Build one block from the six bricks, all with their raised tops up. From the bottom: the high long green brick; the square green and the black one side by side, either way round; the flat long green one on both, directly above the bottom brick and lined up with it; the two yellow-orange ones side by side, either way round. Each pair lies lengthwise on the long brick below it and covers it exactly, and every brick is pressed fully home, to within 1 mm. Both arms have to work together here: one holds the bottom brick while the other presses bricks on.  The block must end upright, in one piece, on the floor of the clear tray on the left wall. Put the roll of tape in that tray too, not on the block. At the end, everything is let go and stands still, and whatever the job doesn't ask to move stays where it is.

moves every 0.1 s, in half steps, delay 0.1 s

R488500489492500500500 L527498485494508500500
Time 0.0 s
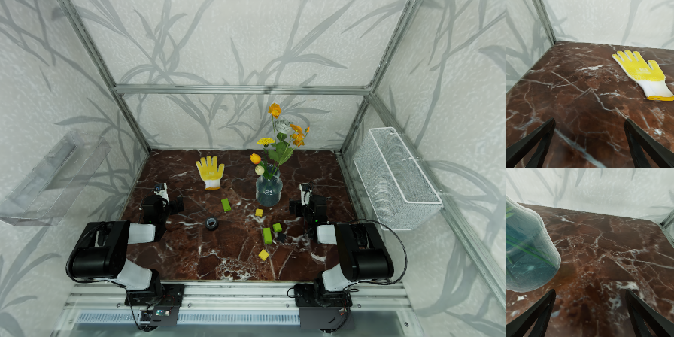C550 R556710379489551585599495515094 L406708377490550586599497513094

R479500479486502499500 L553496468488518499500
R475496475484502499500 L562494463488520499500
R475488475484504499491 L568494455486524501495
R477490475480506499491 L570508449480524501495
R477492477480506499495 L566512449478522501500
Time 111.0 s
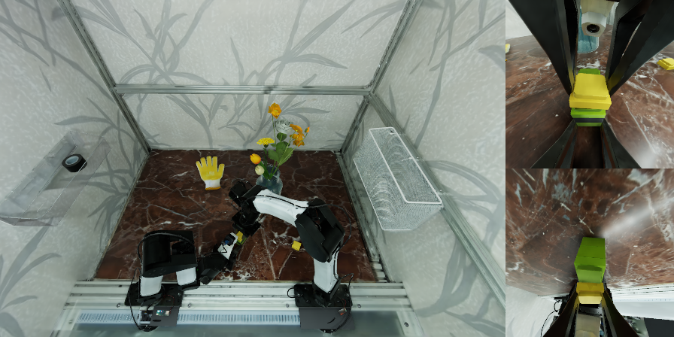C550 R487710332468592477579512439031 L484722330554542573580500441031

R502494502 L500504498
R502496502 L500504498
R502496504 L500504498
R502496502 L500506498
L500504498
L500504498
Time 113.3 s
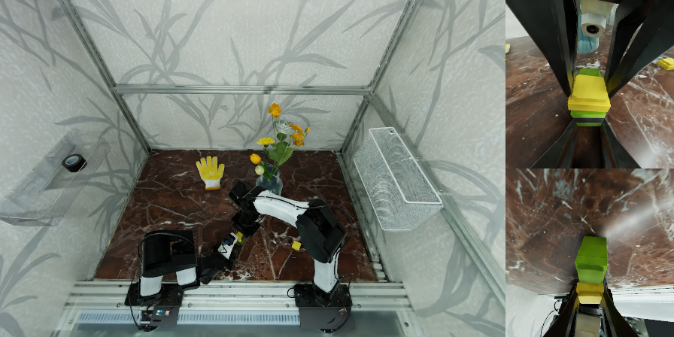C550 R486710332467592478579514440031 L484722330554542573580500441031

R502504498 L500504498
R502504498 L500504498
R502504498 L500506498
L500504498
L498506498
R494508498498498500490 L500506498
R486512493 L500504498
R478508493496496504490 L500504498
R472506495496496508490 L500506498
R470504495498496508490 L500506498
R468504493498496510490 L498506498
R482518491496496502490 L500504498
R494532492494498496490 L500506498
R494534490494498494490 L500504498
R504542490495498484490 L500504498
R512550491493498476490 L500506498
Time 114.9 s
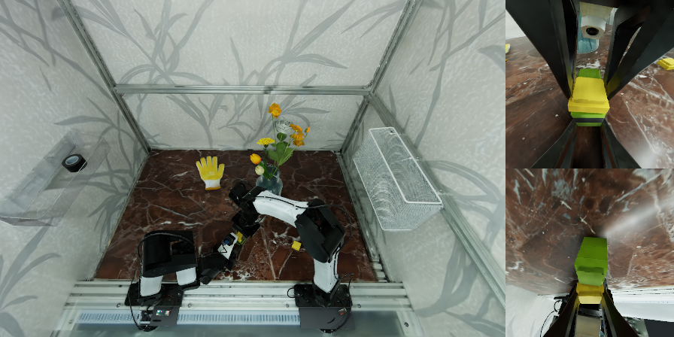C550 R486710332467592478579513440031 L484722330554542573580500441031

R517554489493500472490 L500504498
R521558489493500470490 L500504498
R525562489496500466490 L500504498
R531564489496498462490 L500506498
R534568492496498460490 L500504498
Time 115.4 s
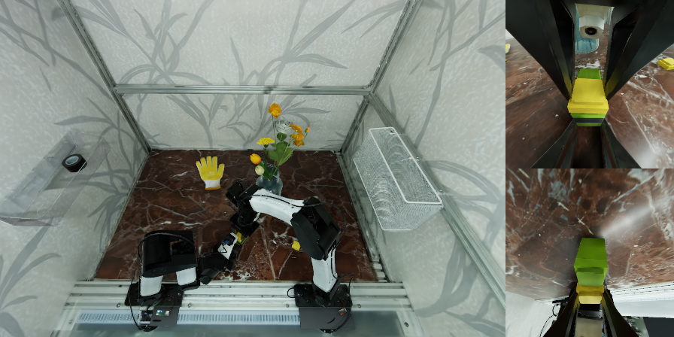C550 R486711332473593476579507439031 L484722330554542573580500441031

R535568490496500464490 L500504498
R538570492496500462490 L500506498
R540572492498500458490 L498506498
R538572496498498460490 L500504498
R540570494498498464490 L500504498
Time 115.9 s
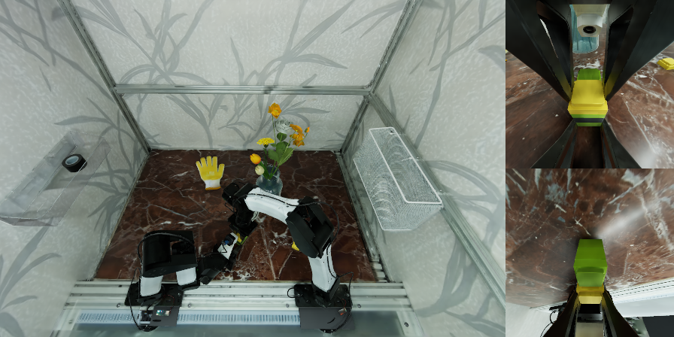C550 R486712332480595475580501440031 L484722330554542573580500441031

R540570494497500468490 L498504498
R538570494497500470490 L500504498
R538570494497500470490 L500504498
R538570496497500470490 L500506498
R538570496497500470490 L500504498
R538570494497500470490 L500504498
R538570494497500470490 L500504498
R538570494497500470490 L500504498
R520534497499500486490 L500504498
R500500500500500500490 L500504498
R500502498500500500515 L500506498
R500504498500500498515 L500506498
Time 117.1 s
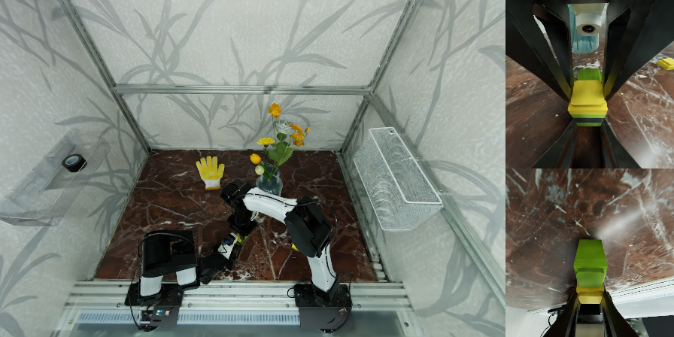C550 R486712332482595475580500440033 L484722330554542573580500441031

R500502498500500498511 L500504498
L500504498
L500504498
L500504498
R513462515 L500504498
R531426529 L500506498
R557430523506496498500 L500506498
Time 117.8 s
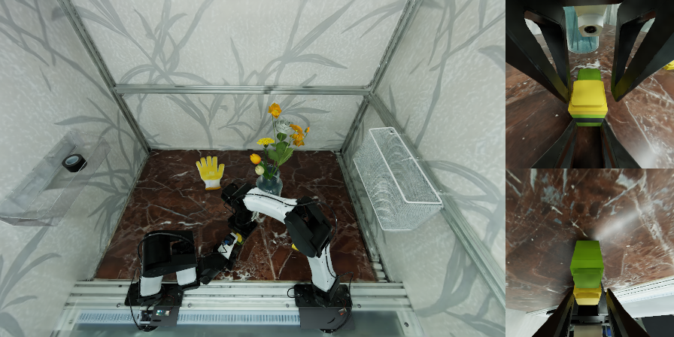C550 R487710333483595475580498440044 L484722330554542573580500441031

R582448510510494494500 L500504498
R595470488510490490500 L500506498
R595484480510488490500 L500504498
R593492486512488493500 L500504498
R591496488514488495500 L500506498
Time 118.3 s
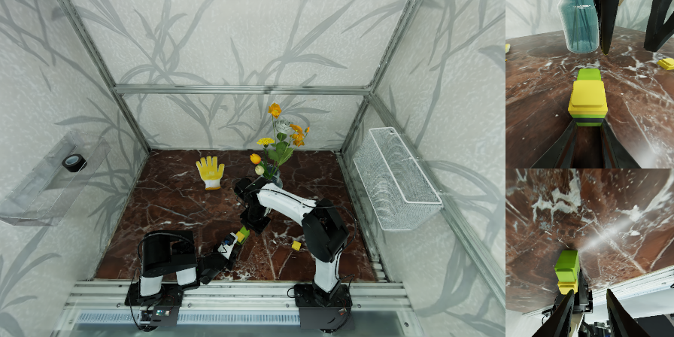C550 R502705333488597478581497441044 L484722330554542573580500441031

R586496494518488497505 L500506498
R582496496520486497505 L500506498
R580498498520486497500 L500504498
R582500500520486497500 L500504498
R584502498520488497500 L500504498
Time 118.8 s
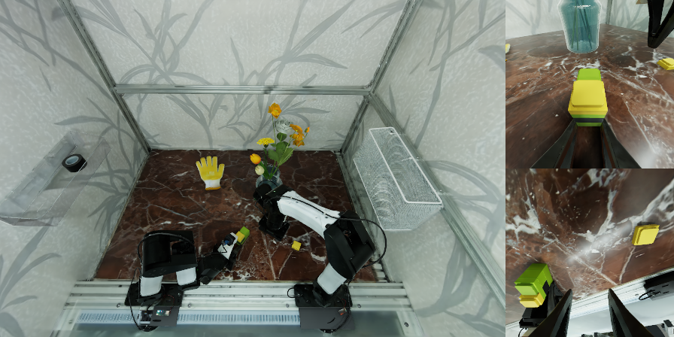C550 R521707329493598484584496445049 L484722330554542573580500441031

R582500498520488495500 L500506498
R582504498520486495500 L500506498
R576506499520486495500 L500504498
R570508501518486495500 L500504498
R552504504516486497500 L500504498
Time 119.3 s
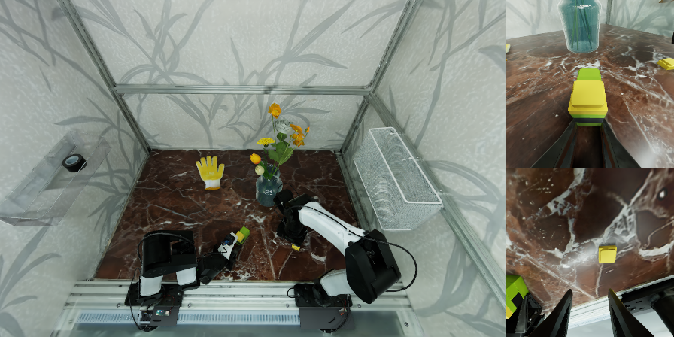C550 R539710326498600492586498449049 L484722330554542573580500441031

R534512508512488499500 L500506498
R522518509510490500500 L500506498
R514522509510492500500 L500504498
R510518510510494500500 L500504498
R507512512510496500500 L500506498
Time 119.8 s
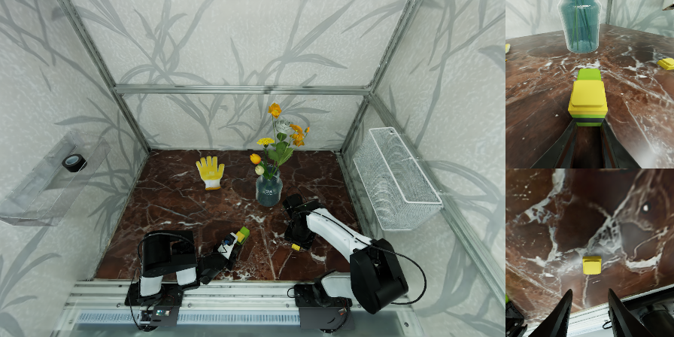C550 R545714325500600494588497453049 L484722330554542573580500441031

R507510512510498502500 L500504498
R508510510510498502500 L500506498
R508512508510498500500 L500504498
R506506510510498500500 L500504498
R503502512508498500500 L500506498
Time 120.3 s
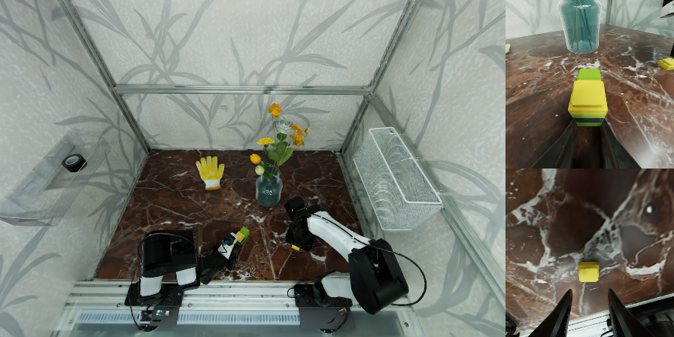C550 R546717325500600496588498453049 L484722330554542573580500441031

R501496514508498502500 L500504498
R502496510508498502500 L500506498
R502496510506498502500 L500504498
R500496508506500502500 L500506498
R500496506 L500504498
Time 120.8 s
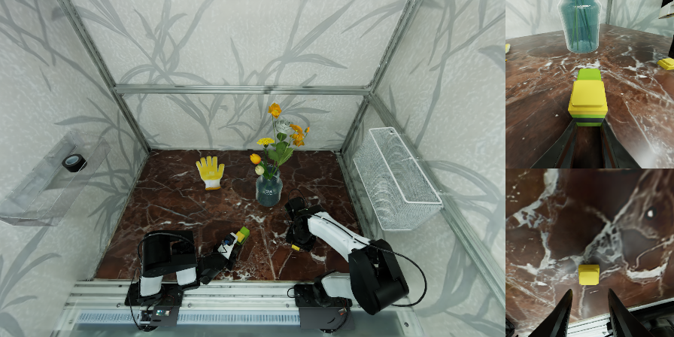C550 R546717325500600497589499453049 L484722330554542573580500441031

R500496504 L500504498
L500506498
L500504498
L500504498
L500506498
R500512502 L500504498
R502522504 L500504498
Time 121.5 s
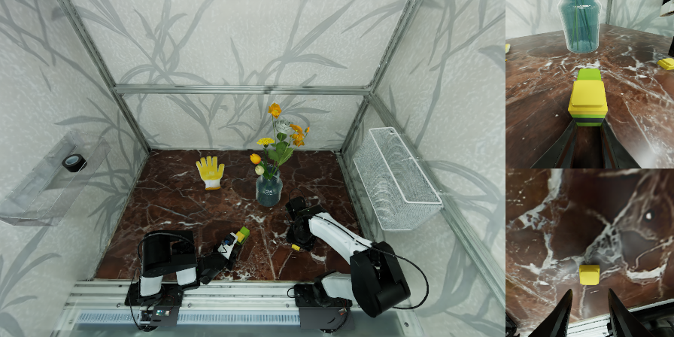C550 R546717326499600499588500453049 L484722330554542573580500441031

R502528506 L500504498
R500526506 L500504498
R498524508 L500506498
R498522506 L500504498
R498522504 L500504498
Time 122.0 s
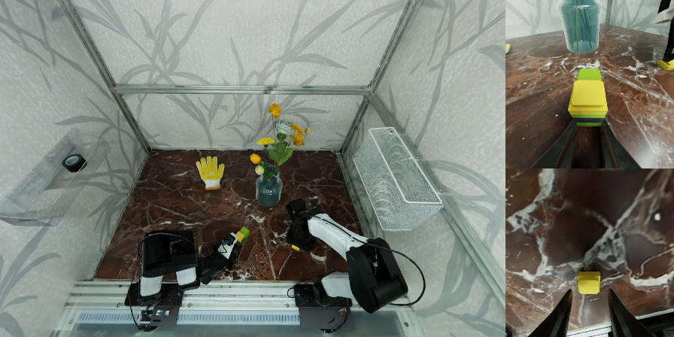C550 R547721326499600499588500453049 L484722330554542573580500441031

R498524502 L500504498
R498520504 L500506498
R500516502 L500504498
R500510504 L500504498
R500506502 L500504498
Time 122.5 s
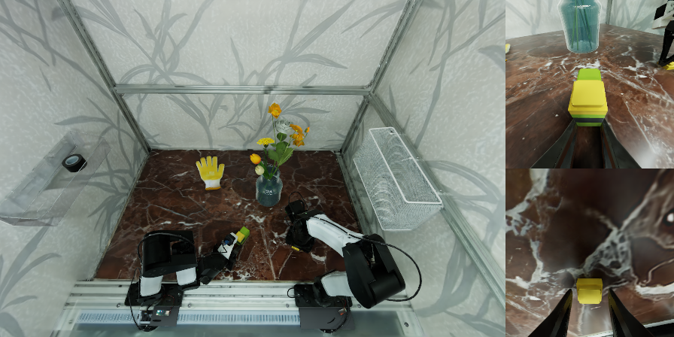C550 R547724327499600500588501453049 L484722330554542573580500441031

R500506500 L500504498
R500506498 L500504498
R500506498 L500504498
R500504498 L500504498
L500504498
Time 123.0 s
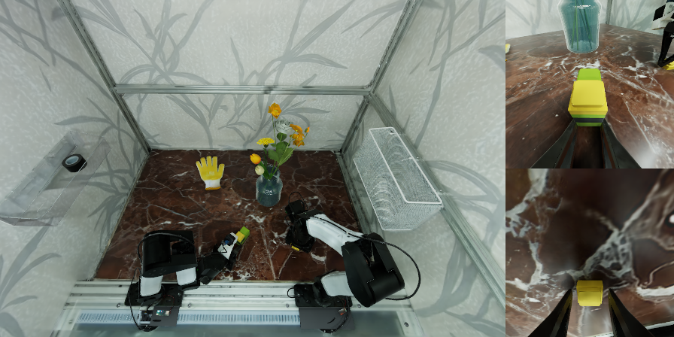C550 R547724327499600499588500453049 L484722330554542573580500441031

L500504498
L500504498
L500504498
R498500500500500500470 L500506498
R498500500500500500470 L500506498
R498500500500500500484 L500504498
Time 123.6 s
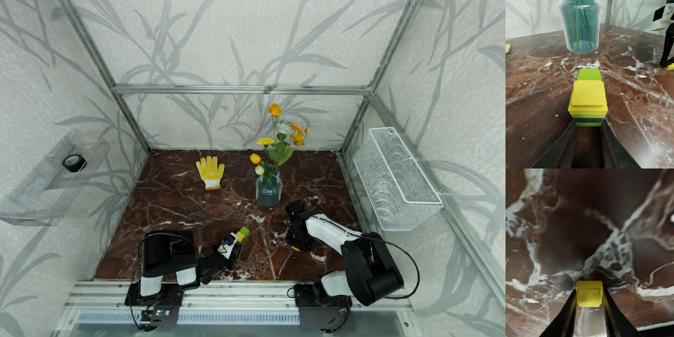C550 R547725327499600499588500453033 L484722330554542573580500441031

R500500500500500500489 L500504498
R500500500500502500489 L500504498
R500500502500502500489 L500504498
R492460502 L500506498
R486420501 L500504498
R453398514502504502490 L500504498
R427398519500508506490 L500506498
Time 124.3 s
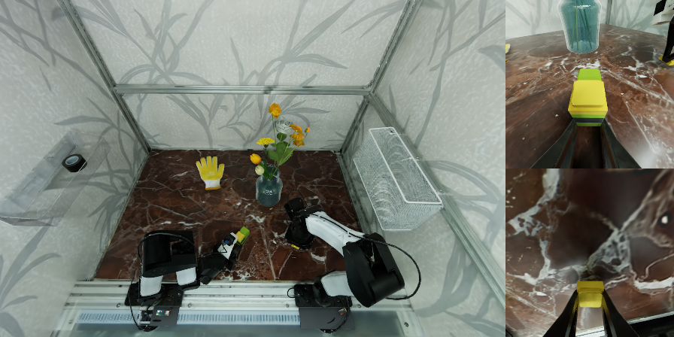C550 R545719329499600500588501453031 L484722330554542573580500441031

R417434512494512506490 L500504498
R422466506490516506490 L500506498
R422486504488518505490 L500504498
R446490502492514506490 L500504498
R439484511496514508490 L500504498
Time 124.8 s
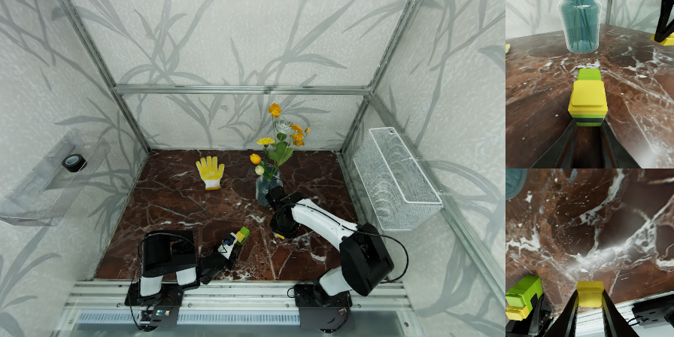C550 R527708334496600499587503451031 L484722330554542573580500441031

R433482517498514510490 L500504498
R413480524498514510490 L500504498
R435486515498512510490 L500504498
R435486513496512510490 L500506498
R431486515496512510490 L500504498
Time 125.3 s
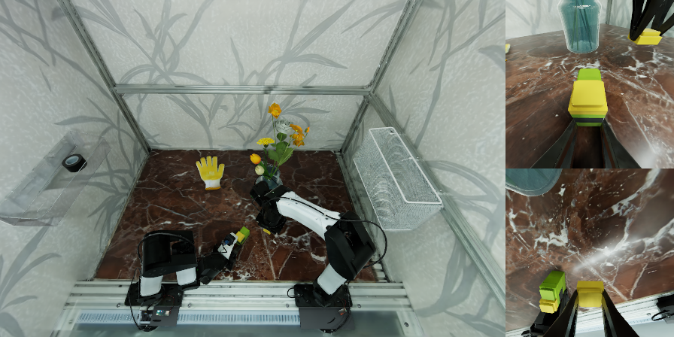C550 R516706338493600499585506447031 L484722330554542573580500441031

R413482524498512510490 L500504498
R433486515498510508490 L500504498
R439488511496510508490 L500504498
R444490507496510508490 L500504498
R438492509496510508490 L500504498
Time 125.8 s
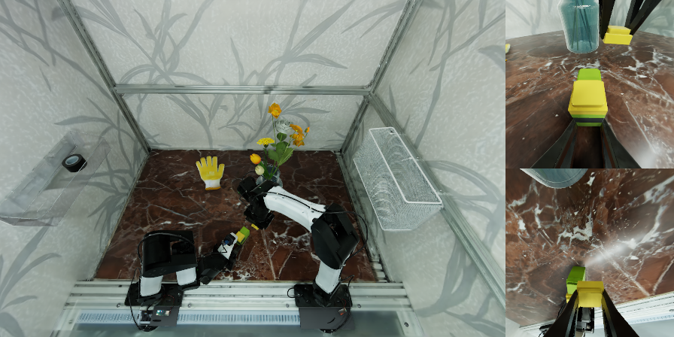C550 R503705343489599500582509443031 L484722330554542573580500441031

R444492505496508508490 L500504498
R456492504496508506490 L500506498
R470500495496506504490 L500506498
R481508487496504504490 L500504498
R487512481496504504490 L500504498
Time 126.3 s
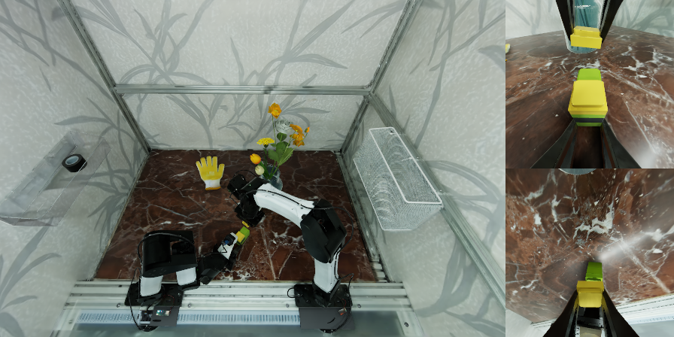C550 R494704344486599500580511440031 L484722330554542573580500441031

R489516481 L500504498
R489518481 L500504498
R487514485 L500506498
R487514485 L500506498
R490510490 L500504498
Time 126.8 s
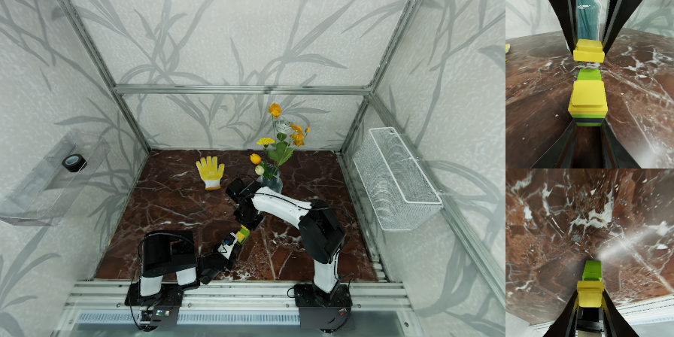C550 R493707342486599499579510440031 L484722330554542573580500441031

R492506490 L500504498
R494504492 L500506498
R494504492 L500506498
R494502492 L500504498
R496502492 L500504498
